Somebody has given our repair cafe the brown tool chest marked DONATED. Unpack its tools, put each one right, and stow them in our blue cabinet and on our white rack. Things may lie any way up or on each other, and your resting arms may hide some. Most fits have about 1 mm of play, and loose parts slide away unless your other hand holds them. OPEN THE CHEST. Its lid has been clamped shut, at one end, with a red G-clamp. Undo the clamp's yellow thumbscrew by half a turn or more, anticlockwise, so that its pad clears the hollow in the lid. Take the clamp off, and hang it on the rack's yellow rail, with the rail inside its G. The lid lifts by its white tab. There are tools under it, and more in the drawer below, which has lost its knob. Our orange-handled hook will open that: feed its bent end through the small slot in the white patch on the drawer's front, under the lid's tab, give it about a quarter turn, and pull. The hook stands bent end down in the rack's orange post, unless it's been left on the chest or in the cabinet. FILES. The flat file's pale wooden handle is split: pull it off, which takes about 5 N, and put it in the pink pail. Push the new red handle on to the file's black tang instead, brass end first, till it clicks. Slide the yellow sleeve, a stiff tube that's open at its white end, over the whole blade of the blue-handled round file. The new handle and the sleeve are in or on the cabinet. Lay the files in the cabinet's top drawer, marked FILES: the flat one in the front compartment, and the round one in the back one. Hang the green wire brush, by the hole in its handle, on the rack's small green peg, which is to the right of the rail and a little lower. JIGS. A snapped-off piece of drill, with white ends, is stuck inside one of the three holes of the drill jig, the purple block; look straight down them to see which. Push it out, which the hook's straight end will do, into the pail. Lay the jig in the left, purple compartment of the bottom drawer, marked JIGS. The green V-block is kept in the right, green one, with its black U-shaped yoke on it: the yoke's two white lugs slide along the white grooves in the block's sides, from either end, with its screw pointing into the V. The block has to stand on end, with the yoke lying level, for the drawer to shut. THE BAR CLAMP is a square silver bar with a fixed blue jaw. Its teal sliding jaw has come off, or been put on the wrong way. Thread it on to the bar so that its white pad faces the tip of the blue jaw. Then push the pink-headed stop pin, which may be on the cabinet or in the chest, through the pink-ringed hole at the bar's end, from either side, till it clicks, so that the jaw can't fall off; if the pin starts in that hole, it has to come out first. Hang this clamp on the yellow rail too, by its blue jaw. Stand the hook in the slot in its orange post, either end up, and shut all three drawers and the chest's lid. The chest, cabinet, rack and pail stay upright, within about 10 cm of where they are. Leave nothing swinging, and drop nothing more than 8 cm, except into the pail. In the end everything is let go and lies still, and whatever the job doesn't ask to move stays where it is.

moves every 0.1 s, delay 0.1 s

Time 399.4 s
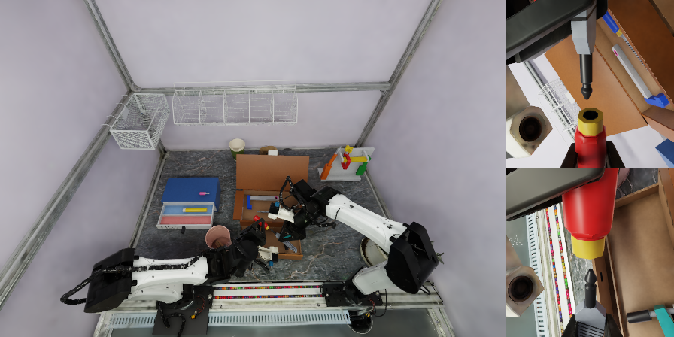C551 R522686319442575467517551585020 L504673331539527588441581501020

R499499501
R497499501
R496498502
R495498502
R494498502
R493496503
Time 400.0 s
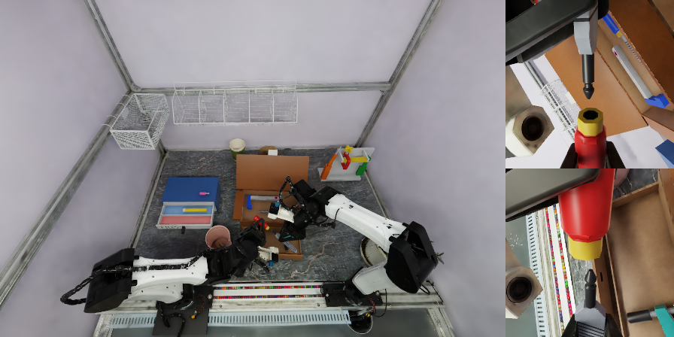C551 R522687319442575467518551584020 L504673331540527588441581501020

R493496503
R494495503
R494494504
R494494504
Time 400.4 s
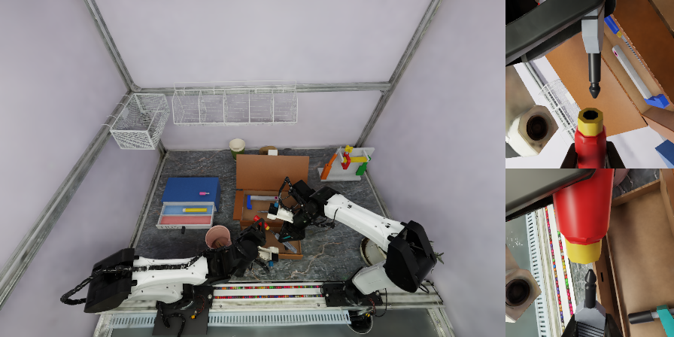C551 R522687319443575466518552584020 L504673331540527588442581501020

R494494504
R495495503
R497497501
hold
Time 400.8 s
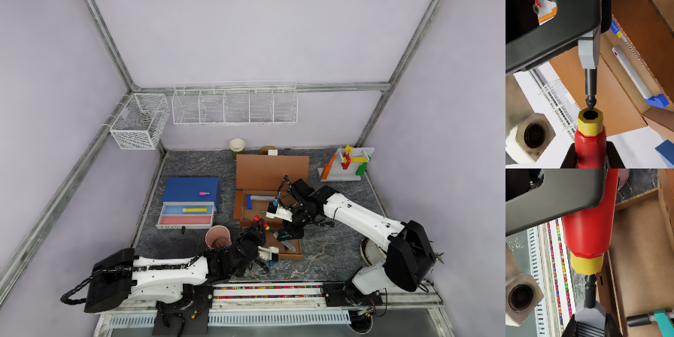C551 R521686320442575467517551584020 L504673331540527588442581501020

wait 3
R500499501
R499499501
R498499501
R498499501
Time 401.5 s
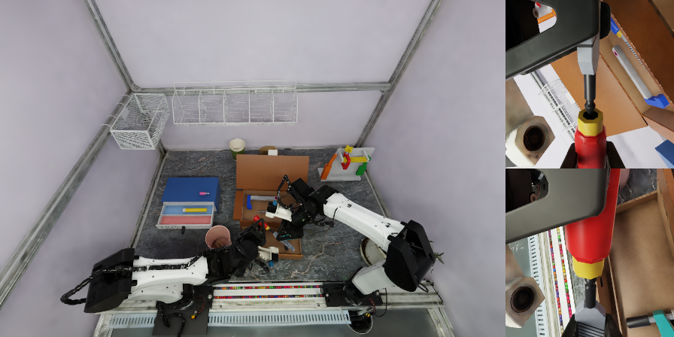C551 R520685320442575467517550585020 L504673331540527588442581501020

R498499501
R498498501
hold
hold
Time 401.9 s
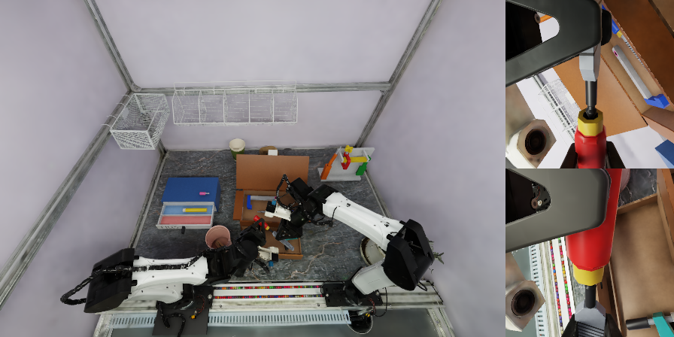C551 R519685320442575467517550585020 L504673331540527588442581501020

hold
hold
R499499501 L501500500
R497498502 L501501500
R496497503 L501500500500501501490
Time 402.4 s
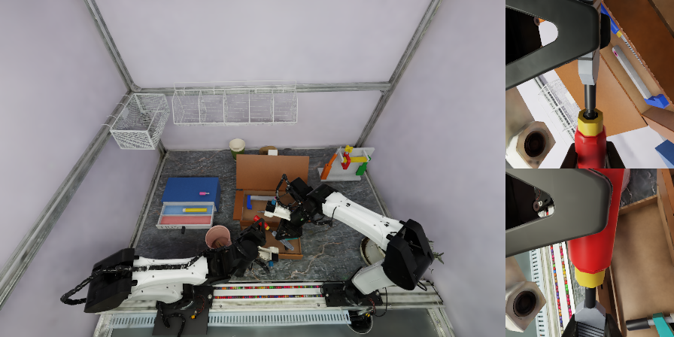C551 R519685320442575467517550585020 L504673331539527588442581501020

R496497503500501501490 L500499501
R495496503499501500490 L500498501500500500490
R494494504499501499490 L500498500500499499490
R492493505500500500490 L501499499500500500490
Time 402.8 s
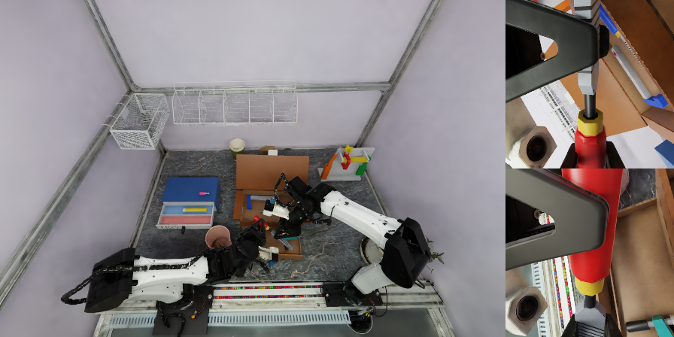C551 R518684321442575467518551584020 L504673331539527588441581501020

R493493505502500502490 L503501498499502500490
R495495504502500503490 L504502497
R494494505503500504490 L504503497499503501490
R493493506503499505490 L505504496499504501490
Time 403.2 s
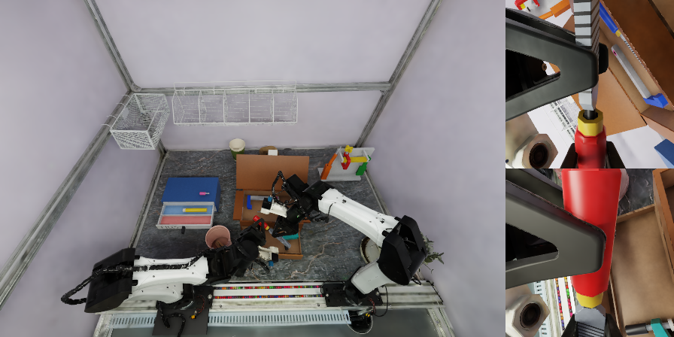C551 R516683322443575467518551584020 L504673331539527588441581501020

R491491507504499506490 L506505495498504502490
R492491507504499506490 L506505495498504502490
R492492506504499505490 L505505495498504502490
R492492506504499505490 L505505495498504502490
R492491506504499505490 L506505495498504502490
R493491506504499506490 L505504496499504501490
R493491506504500506490 L505504496499504501490
R493491506504500506490 L505503496499504501490
R494492506504500505490 L504503497499503501490
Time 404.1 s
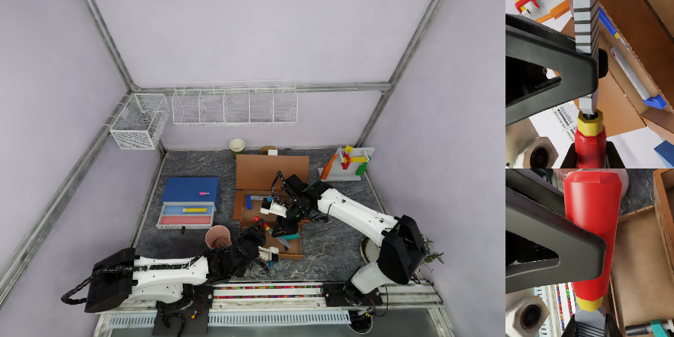C551 R516683322443575467518551584020 L504673331539528588441581501020

R495492506503500504490 L503502498
R495493505503500504490 L503502498
R497495503502500503490 L501500499500501501490
R499497502501500501490 L499499501501499500490
R500499500500500500490 L497497502501498500490
R502500498499500498490 L496495503502497500490
R503501498 L496495503502497499490
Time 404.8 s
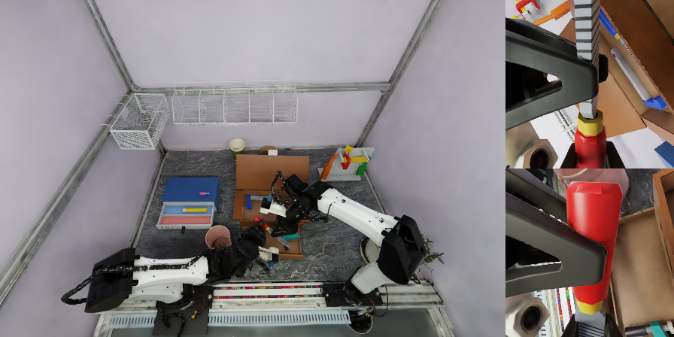C551 R515683322442575467517551584020 L504673331540528587441581501020

R504502497 L496495504502497499490
R504503497 L496496503
R504503496 L496497503
R504503496 L496496503
R504503497 L497496503
R504503497 L497497503
R504503496 L497497503
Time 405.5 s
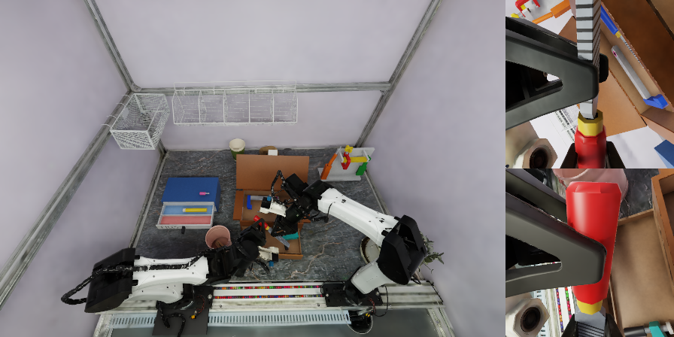C551 R515682322442575467517550585020 L504673331539527588442581501020

R504503496498500498490 L497497503
R504503496498500498490 L497497502
R505503496498500497490 L497497502
R504503496498500498490 L497497502
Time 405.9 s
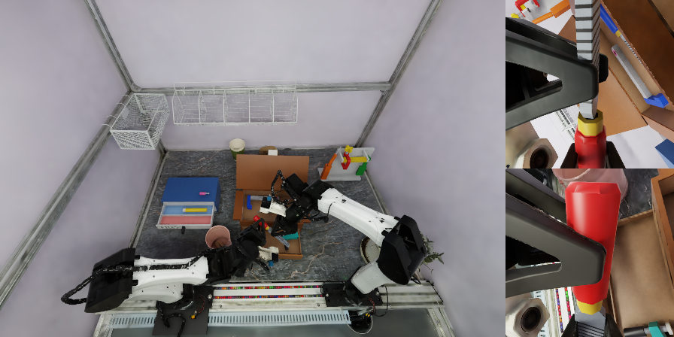C551 R515682323442575467517550585020 L504673331539527588441581501020

R504503496498500498490 L498498502
R504503496498500498490 L498498501
R504503496498500498490 L499498501
R504503496 L499498501
R504503496498500498490 L499498501
R504503496 L499498500
R503503496 L499498500
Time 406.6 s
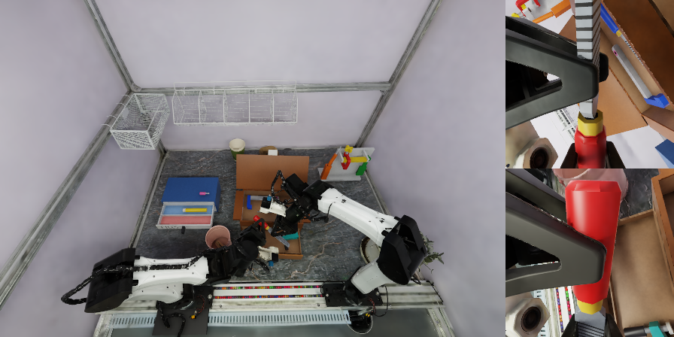C551 R515682322442575467517550585020 L504673331539527588441581501020

R503503497 L499498501
R502503497 L499498501
R502503498
R502503498
R503503498
R502503498
R502502498
R502502498
R502502498
R502502498499500499516
R501502499499500498516
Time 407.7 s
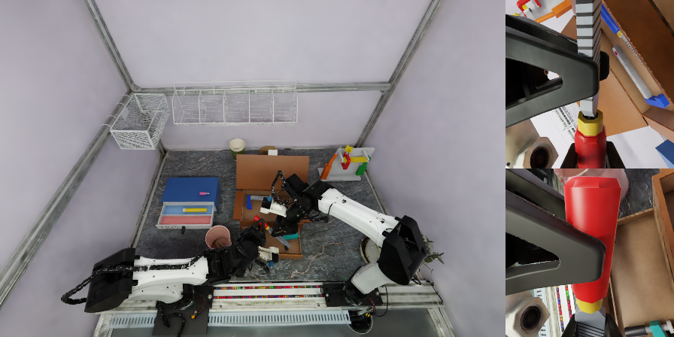C551 R515682322442575467517551584020 L504673331539527588442581502020

R501502499499500499514
R498500503
R497499505
R496499505
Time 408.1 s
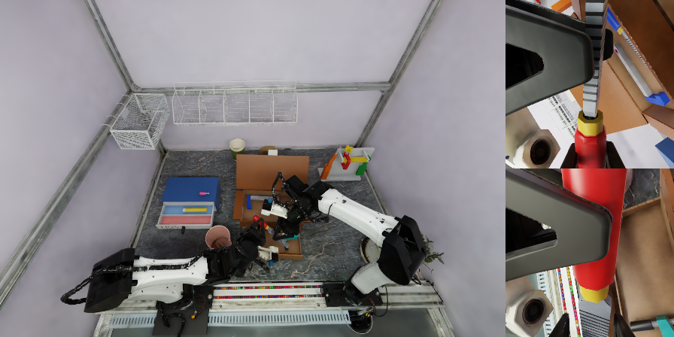C551 R517683320444575465519553583034 L503672331538526589442581501020

R497499504
R498500503502499501500
R504493504
R509487505
R512483506
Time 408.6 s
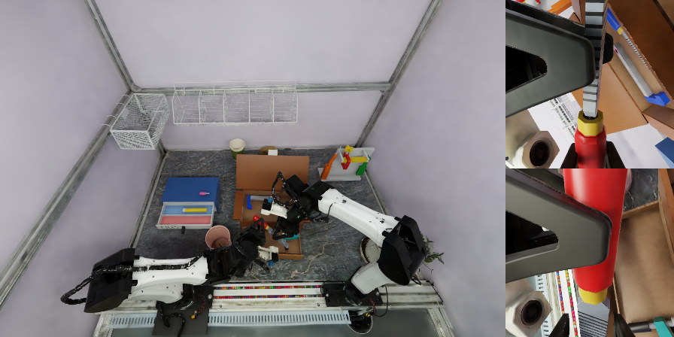C551 R517683321444575466518552584034 L503672331538526589442581501020

R511480507501500501500
R509482505
R507484504501500502500
R504487502
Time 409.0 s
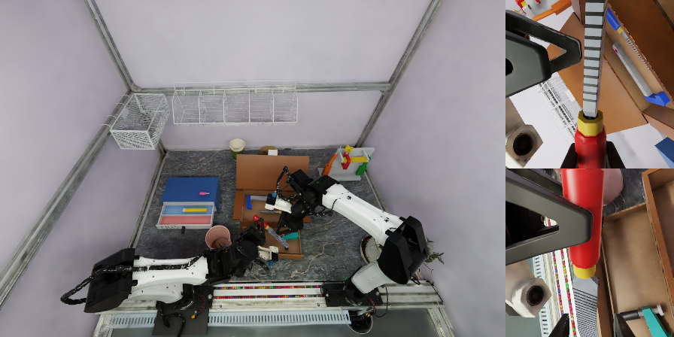C551 R520679324443575467518550585034 L503672331538526589442581501020

R502490500
R500491498
R500491499
R499491499
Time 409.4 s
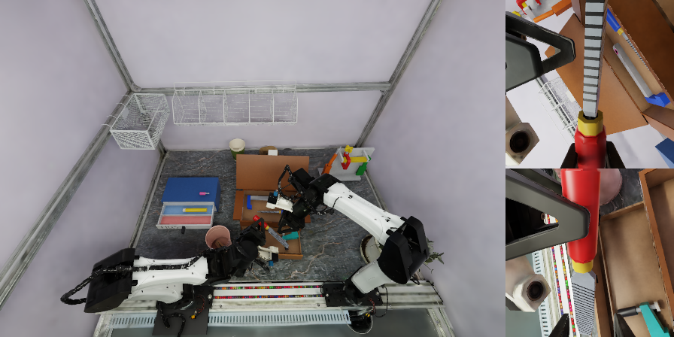C551 R521678325443575467518550585034 L503672331539526588442581501020

R499491499
R499493499
R500496499
hold
